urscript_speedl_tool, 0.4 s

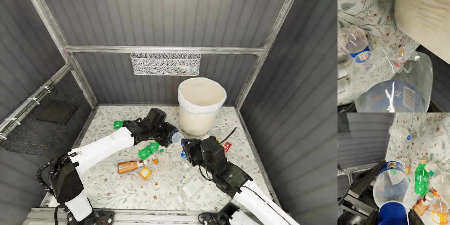R 67 562 322, -50 43 75, 23 90 -37, 29. L 21 603 394, 64 69 32, 40 -67 63, 57. Camera 809, -1 74 68, 100 1 0

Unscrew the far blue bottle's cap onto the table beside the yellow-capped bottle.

speedl(in_tool([-0.002, 0.000, -0.003, -0.01, 0.01, -1.97]), a=5) # right
rq_move(255) # right
speedl(in_tool([0.001, 0.001, 0.000, 0.00, 0.00, 0.00]), a=5) # left
rq_move(211) # left
